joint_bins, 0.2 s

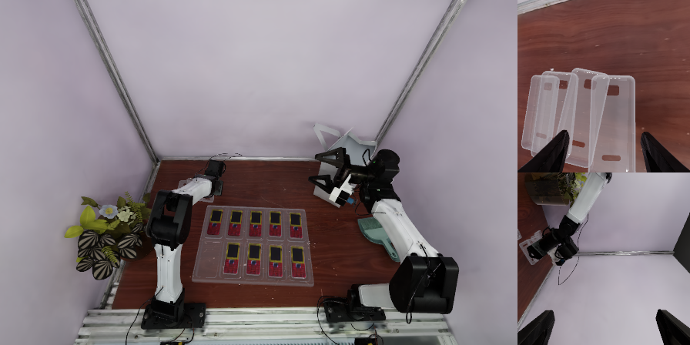R joints -3 78 63 23 -83 -82, 321 -154 389, 18 98 0, 2 0 100, 94. L joints -13 120 84 -22 -23 -4, 505 244 60, 56 26 -79, 2 -96 -30, 69. Camera -127 56 903, 65 -5 -76, -4 -100 3

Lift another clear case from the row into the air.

128 128 128 128 128 128 255 128 131 129 126 128 128 188
